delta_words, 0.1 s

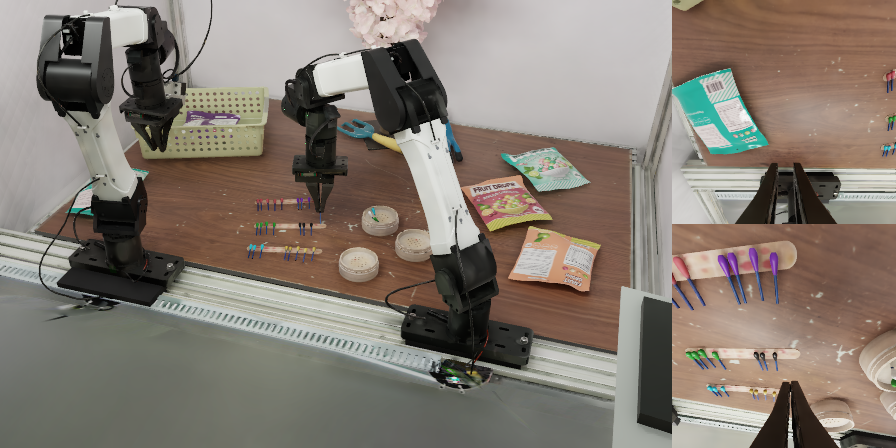R -34 775 1219, -3 99 -11, 100 2 -2, 5. L -348 686 1300, 1 100 4, 95 0 -32, 15. Camera 828, 0 56 83, 100 0 0

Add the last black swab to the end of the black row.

R left 5 down 8 near 11 tipnear 3 ccw 1 close 1 L tipaway 0 open 1
